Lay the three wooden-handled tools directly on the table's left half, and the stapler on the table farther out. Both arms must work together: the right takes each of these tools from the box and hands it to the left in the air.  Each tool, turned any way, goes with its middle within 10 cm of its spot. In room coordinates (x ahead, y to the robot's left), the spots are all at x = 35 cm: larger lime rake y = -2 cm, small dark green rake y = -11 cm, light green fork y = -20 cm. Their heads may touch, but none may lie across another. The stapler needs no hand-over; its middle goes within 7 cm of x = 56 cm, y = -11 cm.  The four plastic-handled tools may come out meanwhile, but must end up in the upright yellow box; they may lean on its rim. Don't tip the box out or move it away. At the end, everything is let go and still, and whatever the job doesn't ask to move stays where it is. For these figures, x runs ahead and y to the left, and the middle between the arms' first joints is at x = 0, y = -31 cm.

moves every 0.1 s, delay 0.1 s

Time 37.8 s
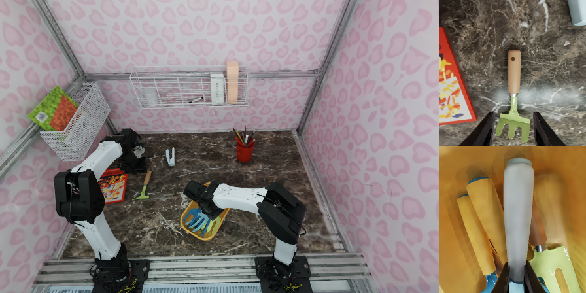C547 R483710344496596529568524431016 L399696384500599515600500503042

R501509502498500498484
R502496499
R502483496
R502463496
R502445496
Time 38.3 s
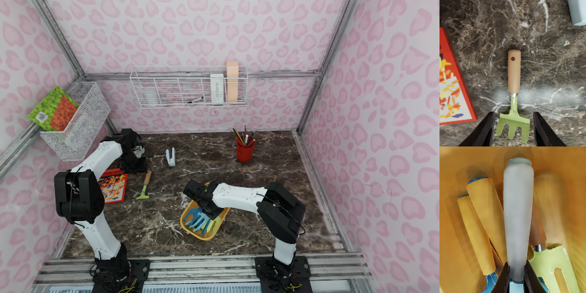C547 R483709344497596528568523430016 L399696384500599515600500503042

R502431497
R504425497
R508443495
R510464493
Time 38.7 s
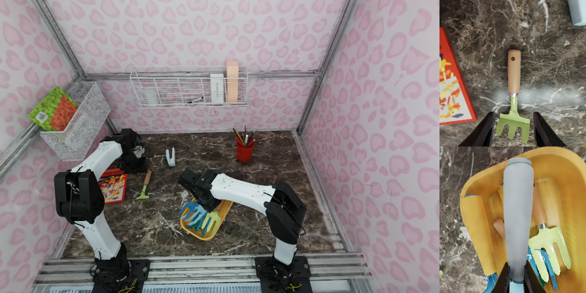C547 R480691346496596528568523430016 L399696384500599515600500503042

R512483492
R509488494
R505487496
R503486497
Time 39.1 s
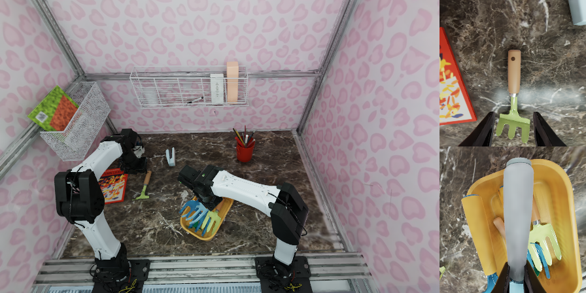C547 R483690344499597526569520430016 L399696384500599515600500503042

R502486499503500502490
R501488501503501502490
R499492502502501502490
R499496502
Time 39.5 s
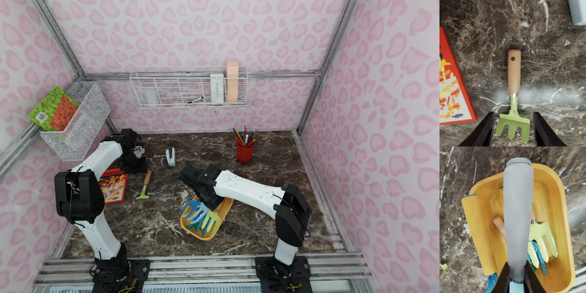C547 R484687344498596527568521430016 L399696384500599515600500503042

R499499502
hold
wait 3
R514500499503498502490
R529500497505496504490
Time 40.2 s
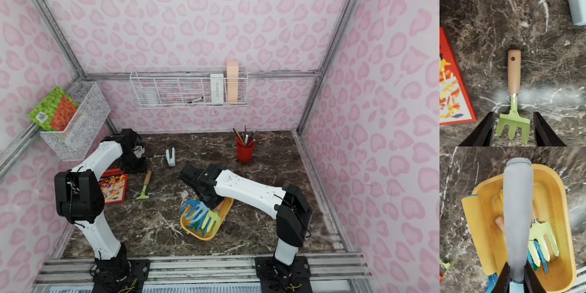C547 R484686344497596527568522430016 L399696384500599515600500503042

R542501495506495506490
R531500499505495505490
R527502500505494505490
R526506500505492505490
